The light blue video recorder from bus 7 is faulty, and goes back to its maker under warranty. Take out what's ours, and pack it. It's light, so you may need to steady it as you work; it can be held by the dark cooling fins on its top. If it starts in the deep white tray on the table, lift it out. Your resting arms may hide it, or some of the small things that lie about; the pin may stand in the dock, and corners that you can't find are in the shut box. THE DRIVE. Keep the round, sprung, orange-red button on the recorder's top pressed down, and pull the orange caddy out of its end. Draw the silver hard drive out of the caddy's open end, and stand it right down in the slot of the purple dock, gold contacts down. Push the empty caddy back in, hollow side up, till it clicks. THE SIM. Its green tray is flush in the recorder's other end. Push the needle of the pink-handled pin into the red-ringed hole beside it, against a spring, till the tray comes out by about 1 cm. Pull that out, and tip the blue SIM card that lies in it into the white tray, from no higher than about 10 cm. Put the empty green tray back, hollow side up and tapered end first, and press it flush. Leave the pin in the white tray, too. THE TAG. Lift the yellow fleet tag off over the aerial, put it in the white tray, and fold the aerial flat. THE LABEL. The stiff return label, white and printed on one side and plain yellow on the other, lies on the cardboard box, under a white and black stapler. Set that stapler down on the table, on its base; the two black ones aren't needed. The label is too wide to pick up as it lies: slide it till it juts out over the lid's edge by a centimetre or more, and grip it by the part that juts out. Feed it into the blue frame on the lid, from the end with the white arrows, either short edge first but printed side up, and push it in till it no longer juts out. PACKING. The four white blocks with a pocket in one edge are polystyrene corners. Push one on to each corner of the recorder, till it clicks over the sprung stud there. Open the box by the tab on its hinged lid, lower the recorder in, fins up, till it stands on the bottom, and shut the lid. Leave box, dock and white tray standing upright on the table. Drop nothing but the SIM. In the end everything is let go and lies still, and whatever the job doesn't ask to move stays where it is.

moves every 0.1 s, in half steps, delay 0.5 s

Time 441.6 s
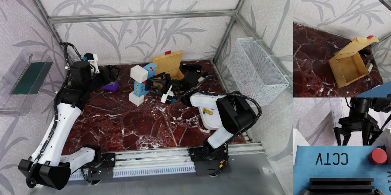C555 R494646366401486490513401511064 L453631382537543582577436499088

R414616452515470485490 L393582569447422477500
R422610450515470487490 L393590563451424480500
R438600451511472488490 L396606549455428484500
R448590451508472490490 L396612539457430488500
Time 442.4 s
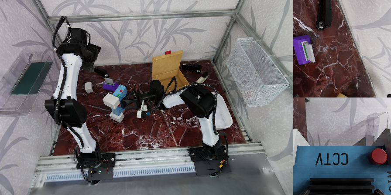C555 R461677359405501468500400496064 L421647415498579561527442577088

R508528468498482496490 L424634492466456500500
R508526468498482496490 L435630483468462500500
R508526468496482496490 L451612472470472503500
R508526468496482496490 L462604466472478501500
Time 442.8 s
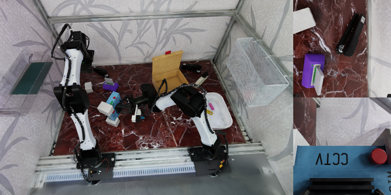C555 R455684357407505464498400492064 L407667423485589543499456590088

R507522470496482496490 L474594459472484501500
R507514472498484498490 L480584457474488501500
R507504478498488500490 L486560463478492501500
R507500486500492500490 L489538471484494501500
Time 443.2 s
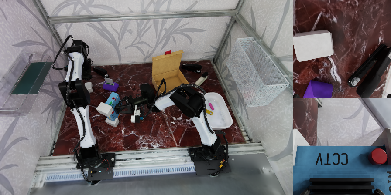C555 R454685357407505464498400491064 L397687424480594527481469593088

R504500494 L491526478486496501500
L493522478488496501500
L493522476486496501500
L493522476486496501500
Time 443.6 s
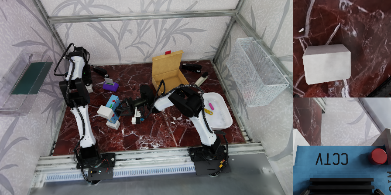C555 R455687353409506459497400493064 L394697421479596517475478594088

L493522476488498501500
L497516480490498500500
L499508486494500500500
L500498494
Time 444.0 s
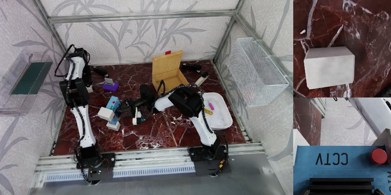C555 R455687352410506456497400492064 L394698421479596517475477594088

hold
hold
hold
hold
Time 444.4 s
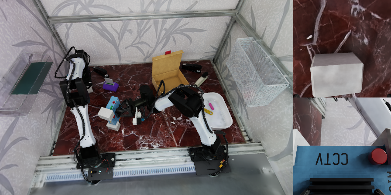C555 R455688352410506456497400493064 L393701419478597513474482595088

hold
L502520504492502498500
L502540508482506495500
L497554512484506495500
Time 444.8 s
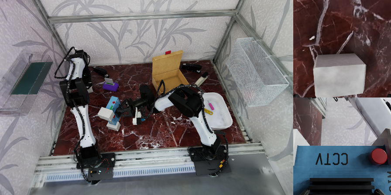C555 R455688352410506456497400493064 L393701418478597512474482595088

L498560506486504495500
L500546490488504495500
L496532496494502498500
L496528496
L498530496
L500524500
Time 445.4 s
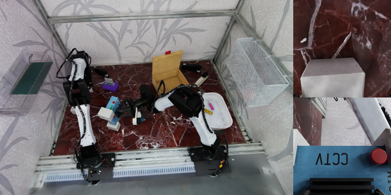C555 R455688352410506457497400493064 L392708420480598505475489596088

L500506508
L497496512
L500496510
L500494508
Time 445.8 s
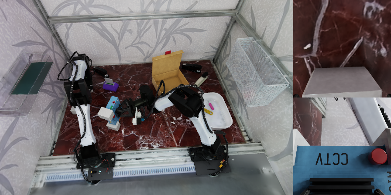C555 R455688353410506457497400493064 L392713418480598501475494597088

L500494508
L500496506
L500496504
L500496504
